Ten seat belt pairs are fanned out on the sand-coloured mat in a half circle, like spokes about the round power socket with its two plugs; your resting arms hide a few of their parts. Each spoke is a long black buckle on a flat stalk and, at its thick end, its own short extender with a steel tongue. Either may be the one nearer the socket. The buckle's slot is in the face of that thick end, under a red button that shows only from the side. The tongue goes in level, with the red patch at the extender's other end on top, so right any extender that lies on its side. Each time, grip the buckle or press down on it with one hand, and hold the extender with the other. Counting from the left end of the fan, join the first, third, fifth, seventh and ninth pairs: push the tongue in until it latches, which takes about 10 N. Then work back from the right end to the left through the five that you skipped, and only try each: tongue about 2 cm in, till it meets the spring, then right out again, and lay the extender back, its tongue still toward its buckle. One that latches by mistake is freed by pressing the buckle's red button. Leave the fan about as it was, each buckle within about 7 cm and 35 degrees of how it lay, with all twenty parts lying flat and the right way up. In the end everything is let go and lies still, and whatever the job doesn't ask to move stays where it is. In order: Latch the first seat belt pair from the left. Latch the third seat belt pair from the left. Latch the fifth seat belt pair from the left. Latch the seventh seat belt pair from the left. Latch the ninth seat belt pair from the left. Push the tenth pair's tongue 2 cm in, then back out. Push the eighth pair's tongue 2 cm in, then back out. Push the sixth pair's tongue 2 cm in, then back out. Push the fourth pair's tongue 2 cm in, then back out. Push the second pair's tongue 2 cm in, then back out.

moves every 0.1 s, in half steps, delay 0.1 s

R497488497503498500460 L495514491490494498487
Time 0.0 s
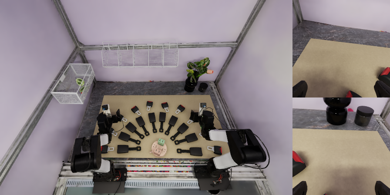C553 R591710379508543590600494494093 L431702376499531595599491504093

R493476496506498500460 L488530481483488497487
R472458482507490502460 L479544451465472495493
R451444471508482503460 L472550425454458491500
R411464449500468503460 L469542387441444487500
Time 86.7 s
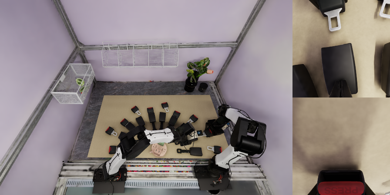C553 R602724340476597494524499403050 L566719331558579522512518402000

R482490495 L343696431467500582500
R476494495 L343696431466500581500
R476498495 L343696431466500581500
R480498496 L341696432467500582500
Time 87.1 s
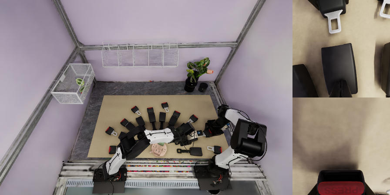C553 R600723339476597494523500403050 L566719331558579522512518402000

R487498498503498500490 L343696431466502581500
R492498500 L343696431466500581500
R493498498 L343696431466500581500
R494498497 L343696431467500582500
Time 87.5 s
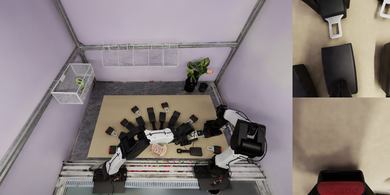C553 R599724339476597494523500403050 L566719331558579522512518402000

R494496497 L343696431466502581500
R494494500 L343696431466500581500
R496494501 L343696431466500581500
R494494500 L343696431466500581500
R496494498 L343696431466502581500
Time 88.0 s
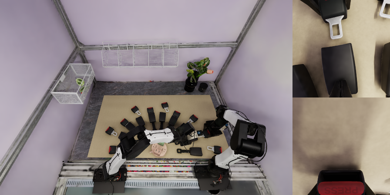C553 R599724339476597494523500403050 L566719331558579522512518402000

R497496500 L343696431466502581500
L343696431467500582500
L343696431467500582500
L343696431466500581500
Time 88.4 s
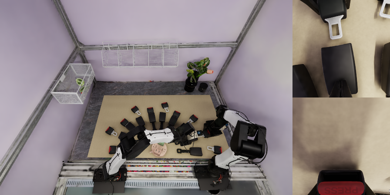C553 R598723339476597495523501403050 L566719331558579522512518402000

R501504501500500497490 L342696434466500581500
R506508503502500493490 L342696434467500582500
R503512503502498490490 L343696431466500581500
R500514500502498487490 L343696431466502581500
R493510498502500490490 L343696431466500581500
R490504495502502493490 L343696431466500581500
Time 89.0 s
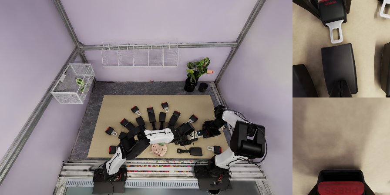C553 R596725338478597495525501403050 L566719331558579522512518402000

R489502497502502493490 L343696431466500581500
R486502494 L343696431466502581500
R483502494500502497490 L343696431466500581500
R483500494 L343696431466500581500
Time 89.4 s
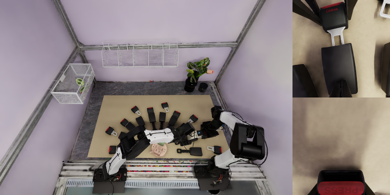C553 R593725338479598496525501403050 L566719331558579522512518402000

R476500489496502504490 L343696431466500581500
R471496486495500510490 L343696431466500581500
R467496479492500515490 L343696431466500581500
R457492472488500522490 L343696431466500581500
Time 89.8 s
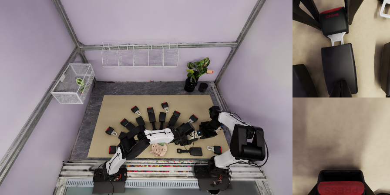C553 R591725337479598496525501403050 L566719331558579522512518402000

R452492469488500525490 L343696431466500581500
R446490463485500528490 L343696431466502581500
R448492464485498528490 L343696431466500581500
R452492466485498525490 L344696432467500580500
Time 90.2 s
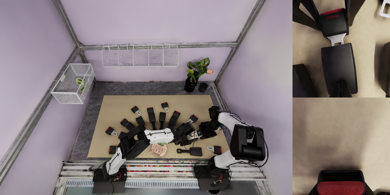C553 R590725337477597495525501403050 L566719331557579522512518402000

R457492466485498522490 L344696432467500580500
R459492467485500522490 L344696432467500580500
R459492467485500522490 L344696432467500580500
R459492467485500522490 L344696432467500580500
R459492467485500522490 L344696432467500580500
R459492467487500521490 L344696432467500580500
R460492466485498522490 L344696432467500580500
R460492466487498521490 L344696432467500580500
R452490463483500526490 L344696432467500580500
R445488458481500529490 L344696432467500580500
R437486452479500533490 L344696432467500580500
R425482446476502539490 L344696432467500580500
R417480440474502543490 L344696432467500580500
R407478436470502547490 L344696432467500580500
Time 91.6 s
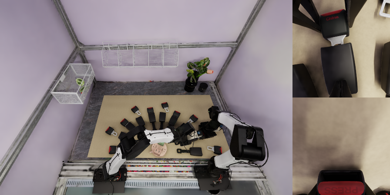C553 R589725337476597495525501403050 L566719331557579522512518402000

R405476430470502550490 L344696432467500580500
R398474426467502553490 L344696432467500580500
R397472421466502554490 L344696432467500580500
R391470415463502557490 L344696432467500580500
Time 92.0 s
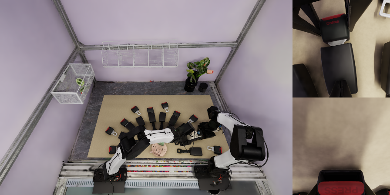C553 R588725336475597495524501403050 L566719331557579522512518402000

R393472417463500557490 L344696432467500580500
R393472417464500555490 L344696432467500580500
R402476422466498551490 L344696432467500580500
R411482425467498544490 L344696432467500580500
R451490456481496523490 L344696432467500580500
R493498487494496500490 L344696432467500580500
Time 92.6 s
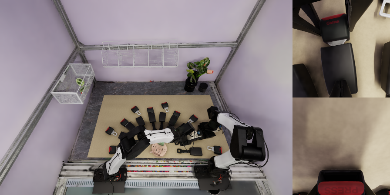C553 R588725336476597495524501403050 L566719331557579522512518402000

R519502509503498486490 L344696432467500580500
R547504530512500472490 L344696432467500580500
R537504525509502481490 L344696432467500580500
R525502518506502489490 L344696432467500580500
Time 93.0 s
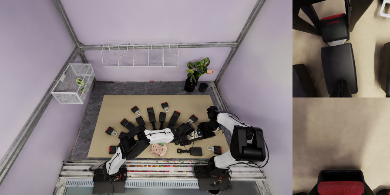C553 R588725336477597495524501403050 L566719331558579522512518402000

R508500506503500497490 L344696432466500581500
R492498497497500506490 L344696432466500581500
R493500496 L344696432467500580500
R497500497499500501490 L344696432467500580500
L344696432466500581500
L344696432466500581500
L344696432467500580500
L344696432467500580500
L344696432467500580500
L344696432466500581500
L344696432466500581500
L344696432466500581500
R507502504500500497527 L383654448475500561500
R515504510503502492527 L422612466483500540500
R517494509507502490520 L475538488495500513500
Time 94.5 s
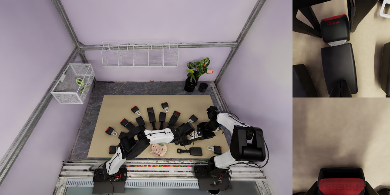C553 R587724336476597495524501403076 L566719331558578522512518402000

R521484511512502489500 L528466512506500486500
R521446511526502487500 L522442506506502483500
R521416511537502484500 L521416502506502480500
R528416507539506483500 L523402478502508473500
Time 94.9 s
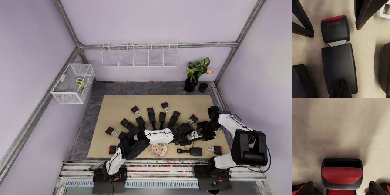C553 R587717336477597505524511404076 L566719331558578522512519402000

R534434501533510480500 L526388454498516466500
R556472472522526477500 L524392417489524461500
R578496446517538471500 L525404386483532461500
R604506415515554464500 L523426383483532467500
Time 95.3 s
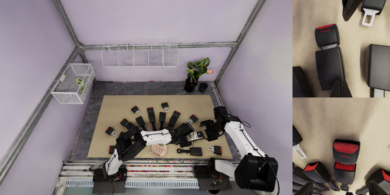C553 R591709329483596523515526405076 L567713319567573509501511401000

R615504401517560460500 L516440397484526471500
R615500409516560458500 L515444443489514477540
R608500419511556462500 L515440475495506480540
R584504449498538472500 L520442498499500482540
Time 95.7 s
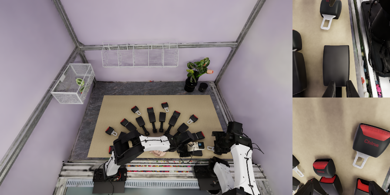C553 R603708316503594535490535407076 L567715307569572497492504400038

R569510471492524480500 L520450504502498485533
R551518493481510491500 L520462506502498487526
R547524503475506499500 L522476506502498490510
R541524509474504502500 L524484508500498492500
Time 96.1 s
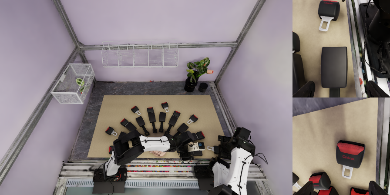C553 R607712311502597525480525405076 L567714307570572497492504400071

R546514514480502496500 L525492507499498493500
R549496520493502487500 L525486507500498492500
R549488520499502482500 L527472508500498489500
R547488519505502479500 L528458509502498487500
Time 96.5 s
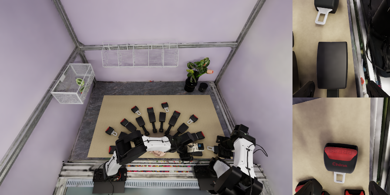C553 R607716311494599514479512403076 L567719307567574496492503400071

R545488516505502479500 L529454508503498486500
R545488516505502479500 L527456508503498486500
R545488516505502479500 L524462508502498487500
R541490514504502480500 L521464508500498489500
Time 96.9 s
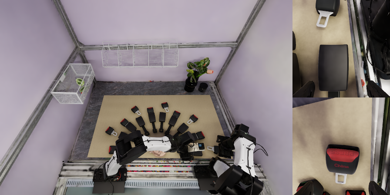C553 R609715312497599515479514403076 L568717307569572497492503400071

R529494508501502486500 L517472506502498490500
R517498503500502492500 L510480502500500494500
R508500500 L503490500
L501492499
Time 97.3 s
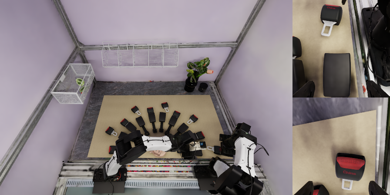C553 R613714313504599517479517404076 L570714308571570498493504400071

L499494499
R496500498 L499496499
R496500498 L499496499
R496500498 L497496500
R496502498 L497496500
R496502498 L497496500
R496502498
R496500498
R496502498
hold
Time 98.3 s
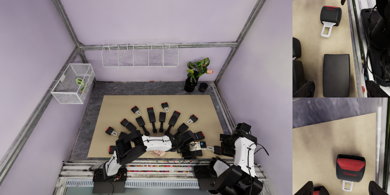C553 R613714313504599516479517404076 L570714308572570497493504400071

hold
hold
hold
hold
